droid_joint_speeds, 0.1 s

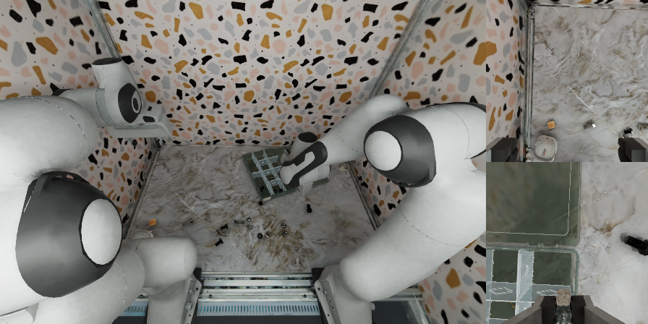R joints 20 10 -3 -150 -1 162 131, 418 -175 115, 3 0 -100, -93 -38 -3, 11. L joints 5 -27 8 -141 4 114 54, 390 406 383, -1 0 -100, 3 -100 0, 78. Camera -131 68 894, 65 -1 -76, 0 -100 1

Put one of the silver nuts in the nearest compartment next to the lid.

[-0.07, 0.10, 0.05, 0.06, 0.10, 0.05, -0.09, 1.00, 0.00, 0.00, 0.00, 0.00, 0.00, 0.00, 0.00, 0.00]
